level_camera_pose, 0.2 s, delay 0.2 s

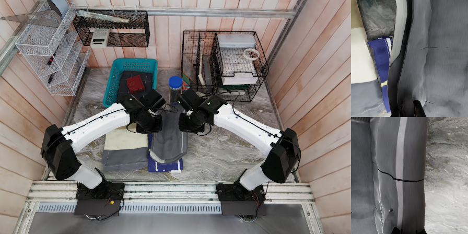R 46 738 406, -29 94 20, 95 30 0, 9. L -81 754 409, 21 96 18, 98 -21 -3, 9. Camera 909, 1 85 53, 100 -1 0
R511684352471594520595530500009 L480689352521596518598479497009

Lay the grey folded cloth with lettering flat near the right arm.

R540686353477595522597523501000 L507687355520596520598479502000
